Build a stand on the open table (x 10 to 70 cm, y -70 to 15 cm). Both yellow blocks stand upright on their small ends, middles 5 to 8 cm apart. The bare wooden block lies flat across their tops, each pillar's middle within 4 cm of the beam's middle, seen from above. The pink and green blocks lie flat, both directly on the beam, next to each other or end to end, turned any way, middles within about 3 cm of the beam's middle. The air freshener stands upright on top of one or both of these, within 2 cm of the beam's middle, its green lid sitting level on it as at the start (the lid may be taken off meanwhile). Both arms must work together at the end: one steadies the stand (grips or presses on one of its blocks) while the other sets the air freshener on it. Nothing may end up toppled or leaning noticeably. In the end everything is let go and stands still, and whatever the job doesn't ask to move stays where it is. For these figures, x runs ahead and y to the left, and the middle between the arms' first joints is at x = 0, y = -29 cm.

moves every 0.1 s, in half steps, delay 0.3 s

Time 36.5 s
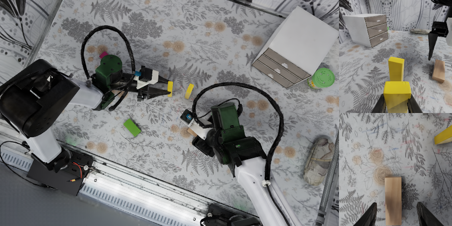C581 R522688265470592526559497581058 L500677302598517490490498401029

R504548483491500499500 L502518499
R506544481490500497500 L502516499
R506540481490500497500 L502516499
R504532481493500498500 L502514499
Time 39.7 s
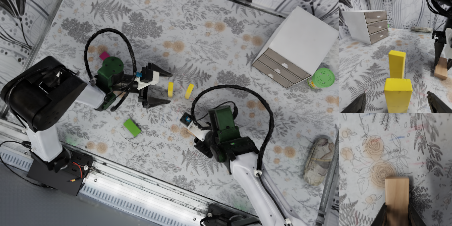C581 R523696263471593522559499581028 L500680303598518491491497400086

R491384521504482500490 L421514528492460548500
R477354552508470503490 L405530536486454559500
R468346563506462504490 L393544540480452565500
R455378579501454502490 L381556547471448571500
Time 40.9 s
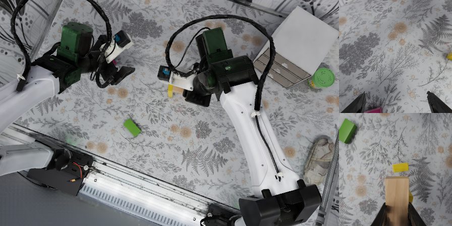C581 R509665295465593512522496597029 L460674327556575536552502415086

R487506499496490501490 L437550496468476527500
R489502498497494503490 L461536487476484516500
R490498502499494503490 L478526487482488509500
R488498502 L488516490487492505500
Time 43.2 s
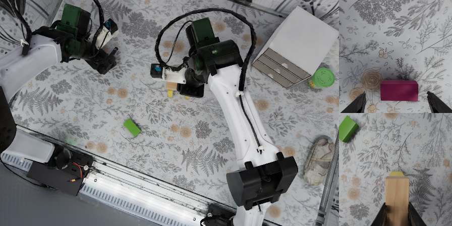C581 R505670299464593504510500599028 L441688333525594524572499430086

R502506499 L501530491
L501526491
L501520491
R503500497 L502514493
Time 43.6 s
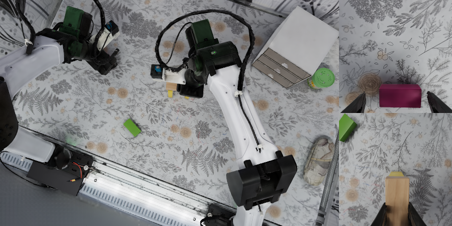C581 R505672299464593504510500599028 L441691333525594524572499430086

R502500495 L501512491
R503498497 L500512489
R503496497 L500512489
R503496497 L502506493
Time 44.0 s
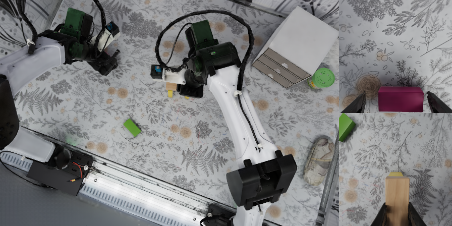C581 R505673299464593504510499599029 L441692333525594524572499430086

R503496497 L504502499
R501496497
R501496497
R501496497
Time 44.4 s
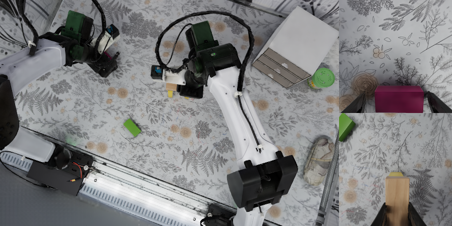C581 R505673299464593505510499599029 L441694332524594523571499430086

R501496497
R502496499
R502496499
R502496499500502500540 L499500498500502500460
R502496499500502500540 L499500498500502500460
R501496502500502500540 L500500500500500500478
R501496502502500499521 L500500500500500500488
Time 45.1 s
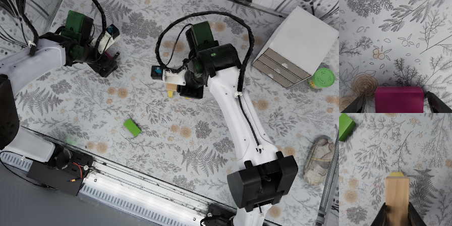C581 R505673298464593505510499599035 L441694332525594523571499429078

R501496502503500501513 L500500500500500500488
R500494504 L500500500500500500488
R500496504
R500500504
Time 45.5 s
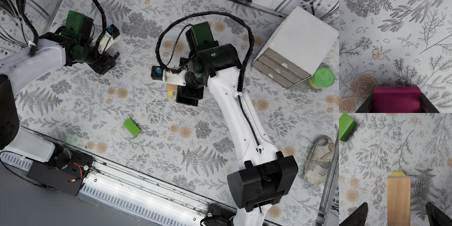C581 R505673298464593504511500599085 L441694332525594523570499429060

R500500504
R500500504
hold
R509486501501504502500
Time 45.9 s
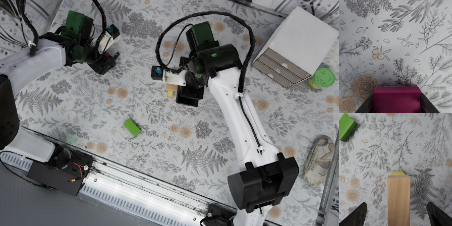C581 R505672298464593505511499599087 L441694332525594523570499429060

R516472498501508502500
R550464492502522510500 L503484497
R584460483502534516500 L507468495500502500490
R624472477503550525500 L529440485500508500490
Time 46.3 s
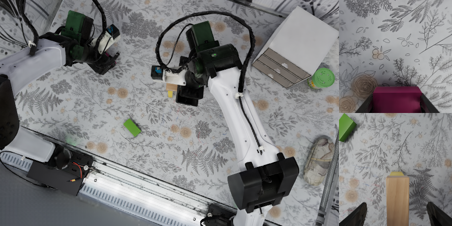C581 R505672298464593505511498599087 L441694332525594523570499429060

R638480486509560531500 L549410477500516500490
R637496489515562533500 L583380466504526499490
R633504495519562533500 L602362459507530497490
R630508500525562531500 L612368445506534498490
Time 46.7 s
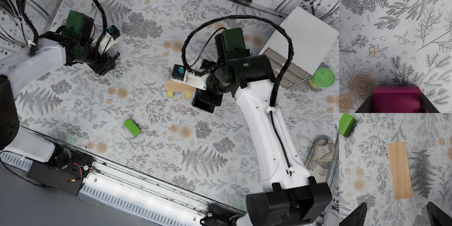C581 R521667294460591513530499596087 L442692330525595520569497428060

R632510504527562531500 L610380435500534500490
R635508507532562528500 L612400430499536503490
R640508507535560525500 L616414428499536503490
R642508508538560522500 L622442426497538503490
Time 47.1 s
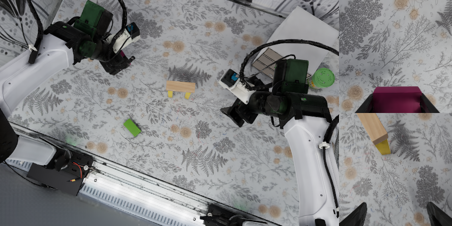C581 R546669288457584533562501578087 L461675325530594518554499416060

R644506512539560519500 L624468425496540506490
R646506518542560516500 L622486428496542506490
R650504522543560512500 L623490430498544505490
R652504530545562506500 L610486441499544503490
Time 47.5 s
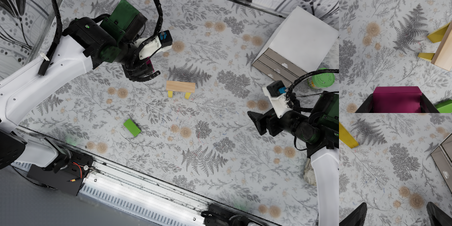C581 R570673285465574558586501551087 L483662315535593512532500405060

R656508539546564504500 L598482448500544500490
R655520553546566502500 L561486464500536500490
R658524560545568500500 L533492475501530502490
R644518576543564494500 L511492485501518502490
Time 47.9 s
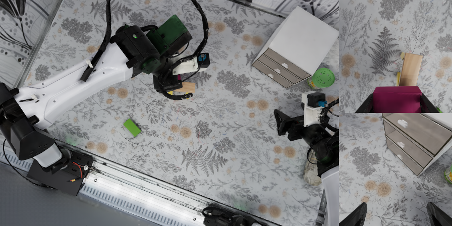C581 R594675285486560578598500518087 L505662305534594502508499400060

R632508583539560490500 L503492492501512502490
R602494577534548487500 L504488494500506500490
R581478572529538487500 L507486495
R552468553523524487500 L507486495
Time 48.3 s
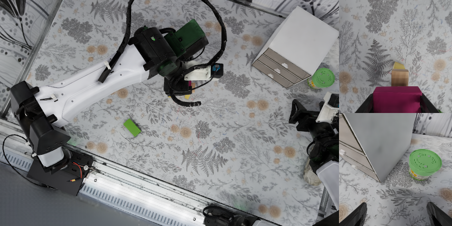C581 R614683292510548587599502487087 L511662302533594497495499400060

R536476533518516491500 L507488495
R526488518511510494500 L505490496
R520498514507508495500 L503494497
R516504513505506496500
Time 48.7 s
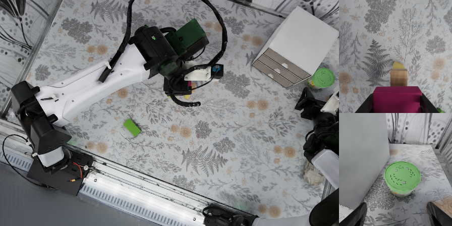C581 R623683300526539588596501471087 L511662302533594497494499400060

R516504513505504496500
R511502511
R505498509
R504494505
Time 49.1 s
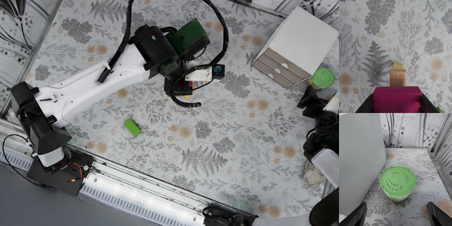C581 R625682301529537588595500468087 L512661301534594497493499400060

R501496504
hold
R497506499
R497506499
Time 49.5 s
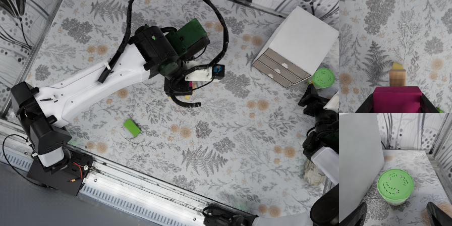C581 R626681302531535589595500468087 L512661301533594497493499400060

R497504499
hold
hold
L502510499
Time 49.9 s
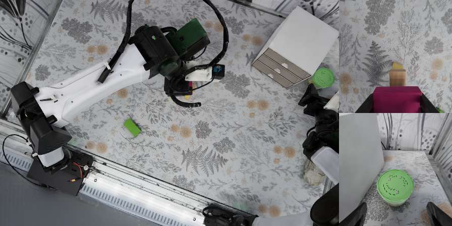C581 R627682302531534589595500468087 L512661301533594497493499400060

L502518499
L501522497
L499526496500502500490
L499526496
L499524498
L499520498
L499518498
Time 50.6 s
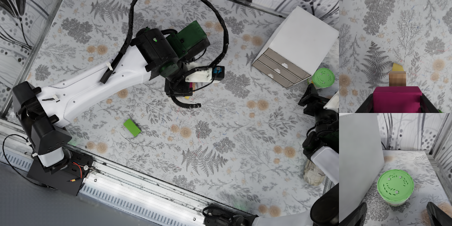C581 R626682302531534589595500468087 L512663301533594496492499400060

L499516498
L499512498
L497512497
L496510495
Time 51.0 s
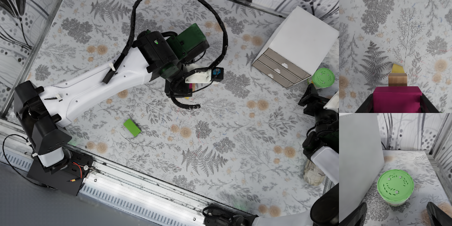C581 R626682302531534589595500468087 L512665301534594497492499400060

L496510495
L496508495
L494508496
L494506496
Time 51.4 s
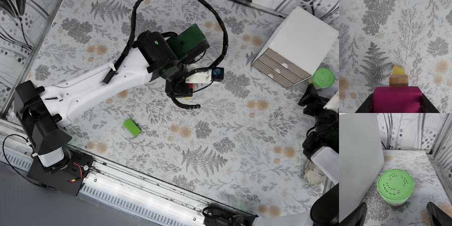C581 R626682302530535589595500468087 L513666302534594497492500400060

hold
hold
L496498500
L496498500
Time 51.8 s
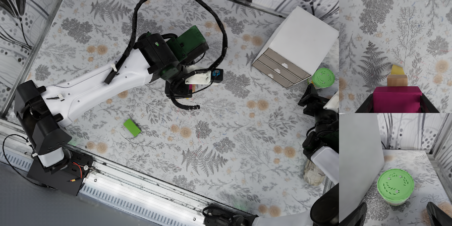C581 R626682302530535589595500468087 L512667301534594496492499400060

L496498500
L496498500
L496498500
L496498500
L496498500
hold
L497498499501498502528
L498498501501498502528
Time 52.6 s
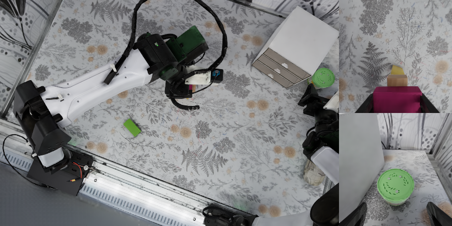C581 R626682302530535589595500468087 L513667301534594496492499400060

L498498501500498500520
L503494503
L504494505
L504494505
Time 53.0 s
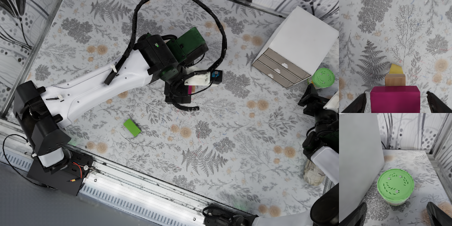C581 R626682302530535589595500468087 L512668300533594496492499400086

L504494505
L504494505
L501480504501490497500
L498468501501482497500
L476458488501464497500
L453452473501450497500
L415476445499440498500
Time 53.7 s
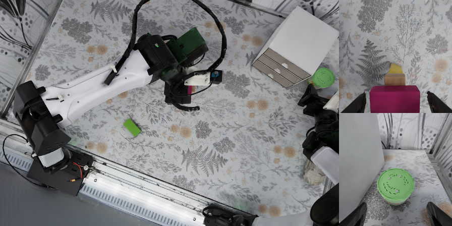C581 R626682302530535589595500468087 L512667300533594496494498400086

L392500434499434498500
L379532428497434499500
L382546436501434497500
L389560439502436495500
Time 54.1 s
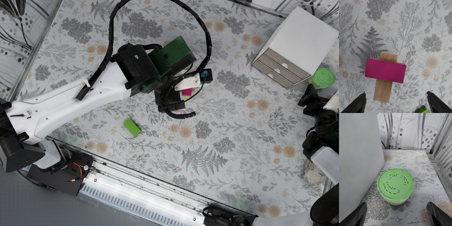C581 R626682302530535589595500468087 L504662296534594503512499401086

L393566442502436495500
L413572456504438494500
L433574470504440494500
L464566490505452496500
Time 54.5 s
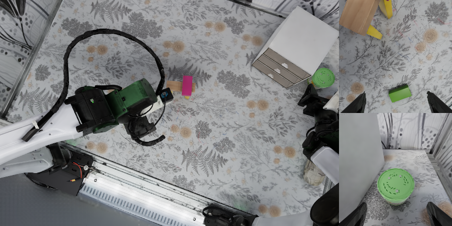C581 R626682302530535589595500468087 L477670278529595511543498410086

L486554503505460496500
L505528513504474494500
L509514514505484496500
L507508512504490499500
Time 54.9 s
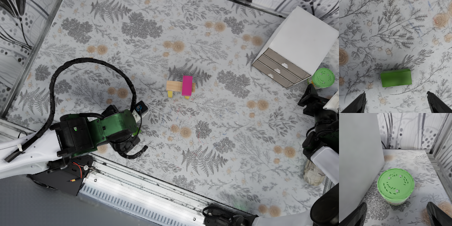C581 R626682302530535589595500468087 L463681270525595518563498422086

L501510508503494503500
L498512507504496505500
L498512505504498505500
L497510503
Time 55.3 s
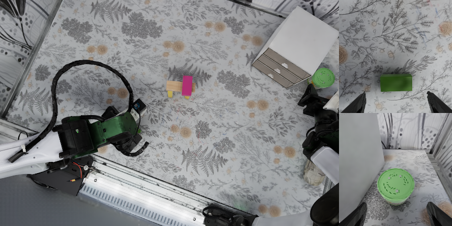C581 R626682302530535589595500468087 L464683270527594521569496428086

L496508501
L498504501
hold
hold
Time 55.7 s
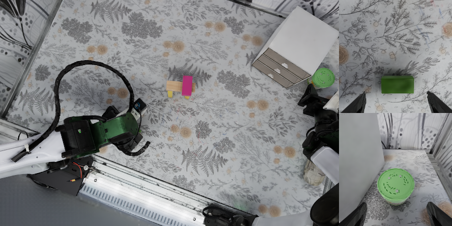C581 R626682302530535589595500468087 L464684271526594523570498428086

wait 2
L499516498
L501530497
L501530497
L506526500
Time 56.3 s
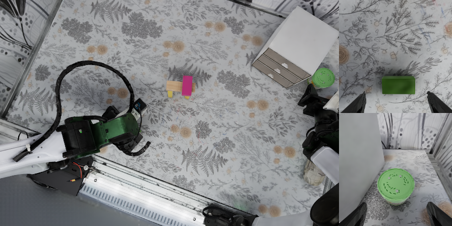C581 R626682302530535589595500468087 L464684271525594523570499428086

L511516502
L510516503
L507516502
L507514502
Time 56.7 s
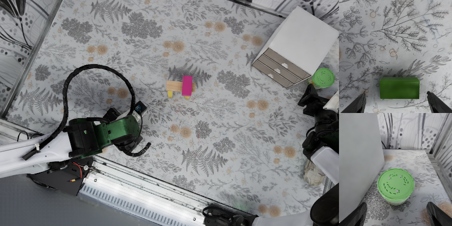C581 R626682302530535589595500468087 L463689270524595522570500428086

L507514502
L507514502
L505510502
L505504502
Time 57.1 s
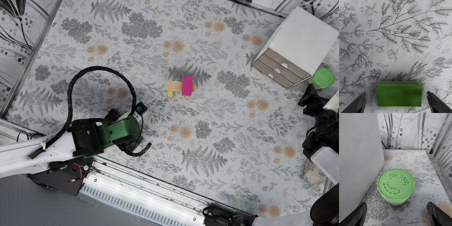C581 R626682302530535589595500468087 L464692270524594523570499428086

L505500502
L503498501
L503500501
hold
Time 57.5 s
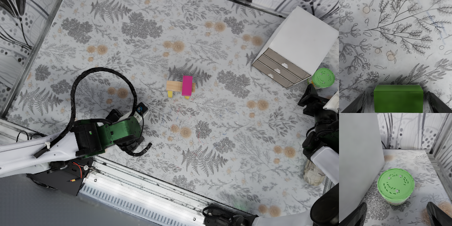C581 R626682302530535589595500468087 L464694270525594523570499428086

hold
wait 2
R502506506 L500500500500502500461
R504512511 L500500500500502500461
R504518516 L500500500500502500478
